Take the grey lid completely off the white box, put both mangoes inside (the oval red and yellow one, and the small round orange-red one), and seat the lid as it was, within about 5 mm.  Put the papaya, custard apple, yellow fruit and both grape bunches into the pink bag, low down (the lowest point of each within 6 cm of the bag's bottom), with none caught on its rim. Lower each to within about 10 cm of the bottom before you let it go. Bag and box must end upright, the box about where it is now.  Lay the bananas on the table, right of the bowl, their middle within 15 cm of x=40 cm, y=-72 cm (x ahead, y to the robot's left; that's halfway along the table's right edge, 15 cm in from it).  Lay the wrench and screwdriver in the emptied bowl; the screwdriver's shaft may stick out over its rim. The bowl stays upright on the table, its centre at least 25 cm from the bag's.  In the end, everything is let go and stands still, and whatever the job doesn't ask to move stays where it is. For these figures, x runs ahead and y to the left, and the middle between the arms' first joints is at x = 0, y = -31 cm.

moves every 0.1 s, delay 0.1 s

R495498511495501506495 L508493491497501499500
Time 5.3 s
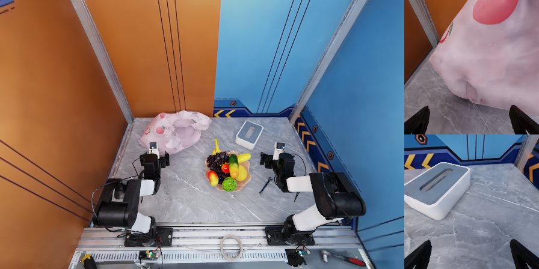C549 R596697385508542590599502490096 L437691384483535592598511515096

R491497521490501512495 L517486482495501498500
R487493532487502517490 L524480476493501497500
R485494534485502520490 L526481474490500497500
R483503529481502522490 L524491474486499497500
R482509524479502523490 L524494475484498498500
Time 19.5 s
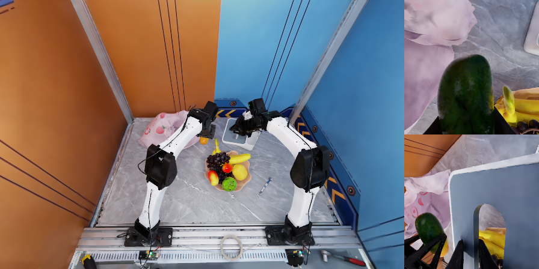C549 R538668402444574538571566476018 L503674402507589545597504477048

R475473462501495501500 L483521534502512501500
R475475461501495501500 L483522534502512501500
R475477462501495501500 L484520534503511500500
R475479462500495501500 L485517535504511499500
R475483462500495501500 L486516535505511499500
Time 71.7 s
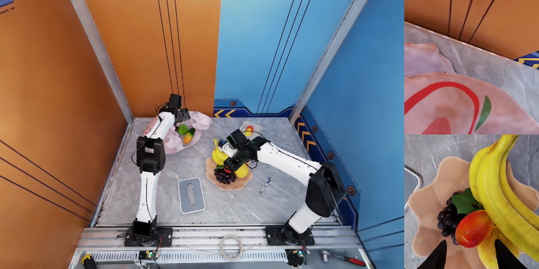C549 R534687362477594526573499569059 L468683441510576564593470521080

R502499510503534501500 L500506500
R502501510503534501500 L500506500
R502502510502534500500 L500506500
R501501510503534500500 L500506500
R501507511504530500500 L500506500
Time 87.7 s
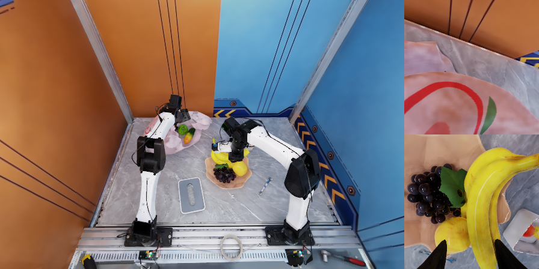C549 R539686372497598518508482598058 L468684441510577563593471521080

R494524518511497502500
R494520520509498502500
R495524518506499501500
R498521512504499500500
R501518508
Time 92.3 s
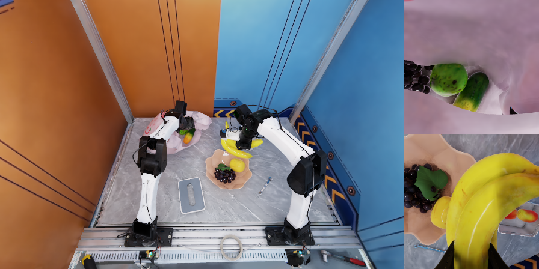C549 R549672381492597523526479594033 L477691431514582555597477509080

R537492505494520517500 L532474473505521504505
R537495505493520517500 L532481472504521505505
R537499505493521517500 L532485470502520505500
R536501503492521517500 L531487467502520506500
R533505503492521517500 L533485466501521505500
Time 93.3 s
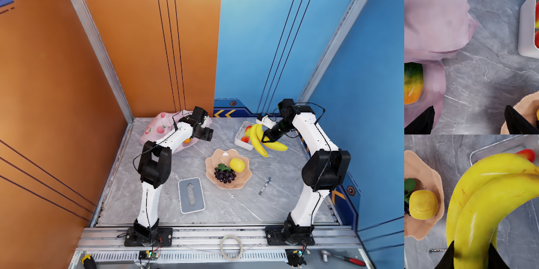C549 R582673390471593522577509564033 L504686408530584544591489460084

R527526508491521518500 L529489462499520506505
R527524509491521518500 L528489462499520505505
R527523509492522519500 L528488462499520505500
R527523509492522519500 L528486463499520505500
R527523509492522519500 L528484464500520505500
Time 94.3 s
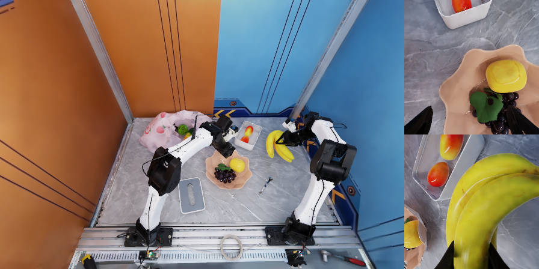C549 R609691396453584527588548506033 L531682381536590526561499421090

R518513510497515514500 L517506475496514506500
R509515508499509510500 L514509477495513506500
R502516506501505507500 L512507478495512506500
R500520505501503506500 L514504480496512506500
R498519501500502506500 L510504484497509504500
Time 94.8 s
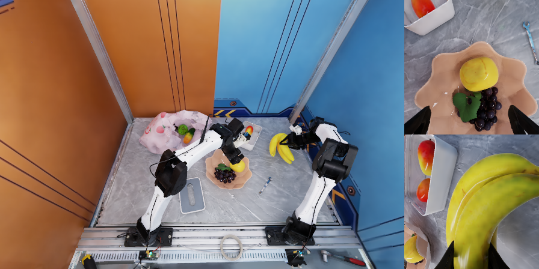C549 R616697400450580533582556489033 L540682372535592518546500411093

R498518498499501506500 L509505482497509504500
R498514497499501505500 L507505485497508504500
R498512497500500505500 L507504488497507504500
R498512496499500505500 L507504489497506503500
R497512495499500505500 L505505489497506503500
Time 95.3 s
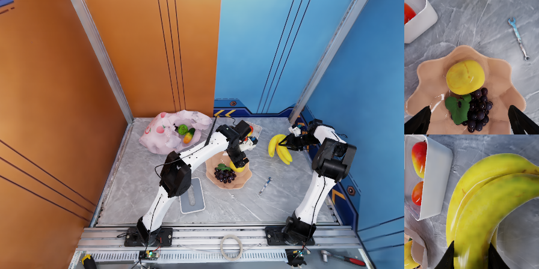C549 R617701401449579534581557489033 L544682367534593515538501407093

R498512495499500505500 L504505489497506503500
R498512495499500505500 L505504489497506503500
R498512495499500505500 L506504489497506503500
R498511495499500505500 L504504491497504503500
R498510494499500505500 L501505494497503502500
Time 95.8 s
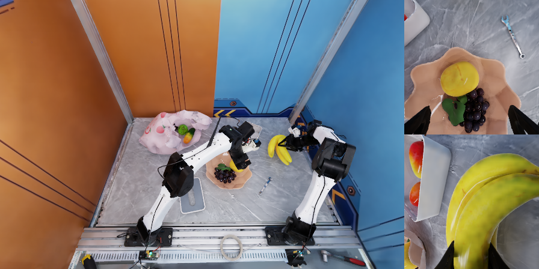C549 R616702401449579534581557489033 L547682364532594513533502406093

R498509494499500505521 L499505496497502502500
R498508494498500504521 L499505496497502502500
R498507494498500504513 L499505497497502502500
R498507494498500504500 L499505497497502501500
R498507494498500504500 L499504497
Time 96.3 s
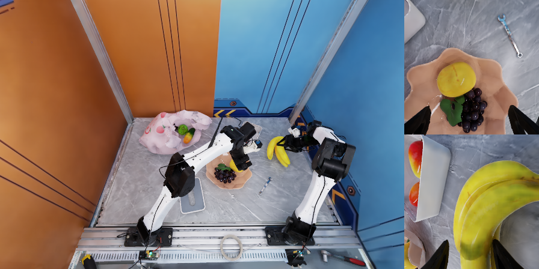C549 R616703401449579534581558489053 L547682363532594512532501405093

R499507495498500503500 L499503498
R499504497 L499502499
R498500499 L499502500
R498499499
hold
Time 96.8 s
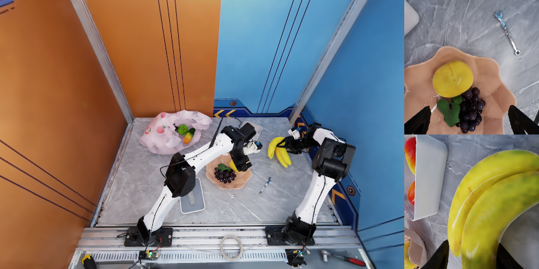C549 R616705400446577533579560487053 L547683362531595509530499405093

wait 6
R506486497 L501510509501502499500
R513473492 L502521518502504499500
R517460491 L502532525502506499500
R521449493503501499500 L503541527501507499500
R517443493503500498500 L504543520500507499500
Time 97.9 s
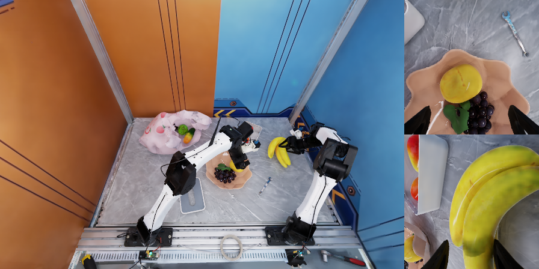C549 R619701397445578531578561486053 L547687368533594510528500404093

R511440492503499499500 L505539513501507499500
R505452494 L506534506501505499500
R502465494 L506531503500504499500
R500479494 L506532502
R501484497 L504534501499502500500
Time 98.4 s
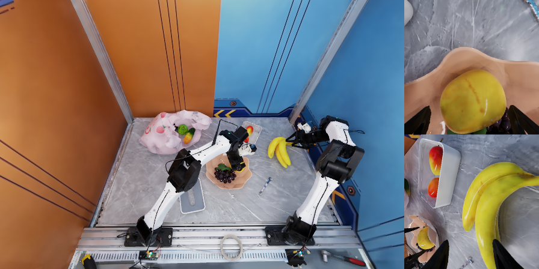C549 R622689396445577532579561488053 L547700372532594507523500403093

R503483499503501498500 L502526500
R504484501503501498500 L502516500
R504484501503501498500 L502507500500501500495
R503487502503501498500 L502504500500500500495
R502493501 L501504499500500500490
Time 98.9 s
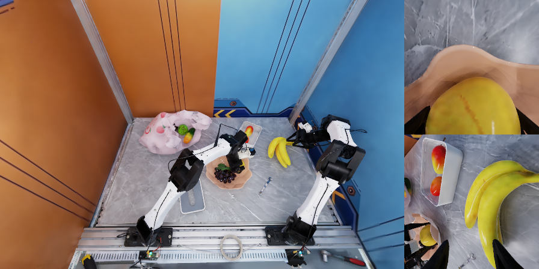C549 R623686395445577532579561488053 L547708372532595506522499402090

L501504499500500500490
R500502500 L501504499500500500490
R500503500 L500504498499500501490
R500503500 L500503498499500501490
R500503500 L500504498499500501495
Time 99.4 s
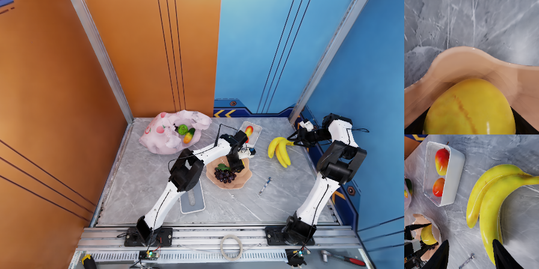C549 R623684396446577534579560489053 L548708373533594507522500402082

R500503500 L500503498499500501495
R500503500 L500489498499500501495
R500503500 L499476498499500500505
R500503500 L499465497500500500500
R500503499 L498458497501500498500
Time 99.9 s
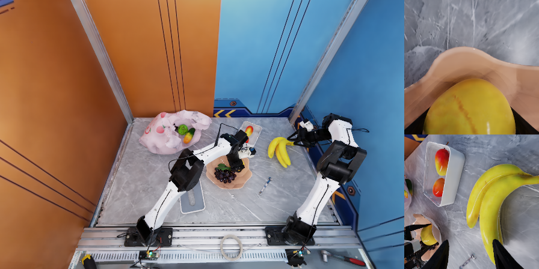C549 R623684396446577534579560488053 L548707373532595506522499402082

R500503499 L498458497502500498500
R500503499 L497465496
R500503500 L498461497503500497500
R500503500 L499458498504500495500
R500503499 L500455499505500494500
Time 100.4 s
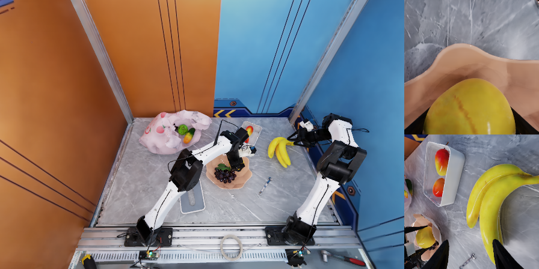C549 R623684396446577534579560488053 L547703372530595504522498402082

R500502500 L501452500506501494500
R500502500 L501451499506501494500
L500452499505500494500
L500452499505500494500
L501451500506500493500
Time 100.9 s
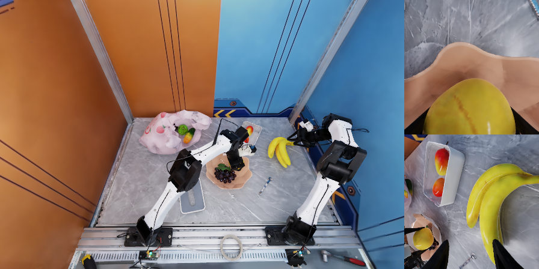C549 R623684395446577533579560488053 L546701371530595504522498402082

L502452501506500493500
L502455501506500493500
L502459501505500494500
L501461500505500494500
L502461501505500494500
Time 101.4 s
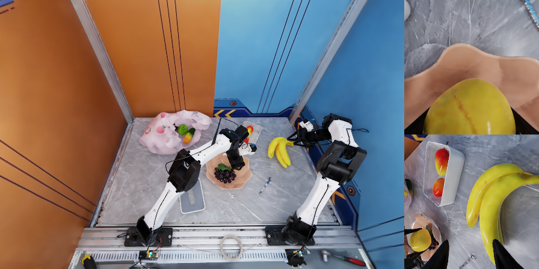C549 R623684395446577533579560488053 L546698371531595505522498402082

L502461501505500494500
L502464501505500494500
L502472501504500495500
L501486500
hold
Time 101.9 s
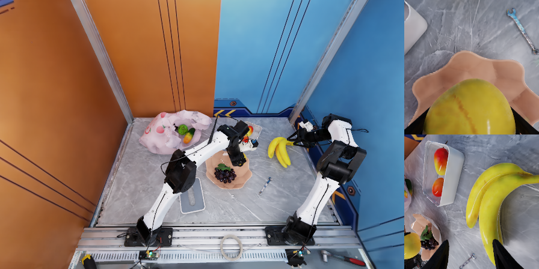C549 R623685395446577533579560488053 L546689371536593509522501402082

L499508500
L499508500
L499508500
L499508500
L499508500
L499508500
L499508500
L500507500
L500506500
L500505501
